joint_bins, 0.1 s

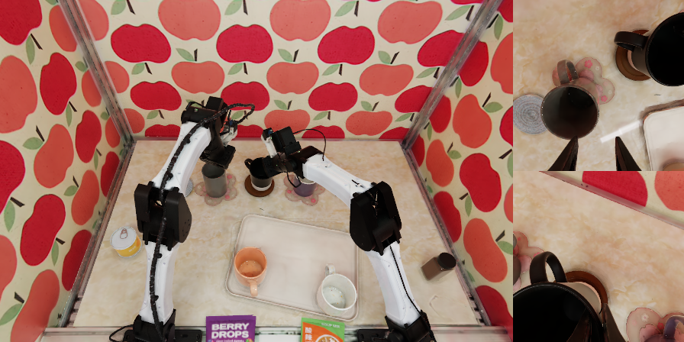R joints 31 135 118 -31 2 3, 531 15 101, 58 30 -76, 46 -89 0, 12. L joints -14 128 132 -79 3 11, 469 173 172, 24 -12 -96, -43 -90 0, 34. Camera -129 82 879, 63 -2 -78, -1 -100 2

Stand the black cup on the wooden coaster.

128 128 128 128 128 128 0 128 128 128 128 128 128 96
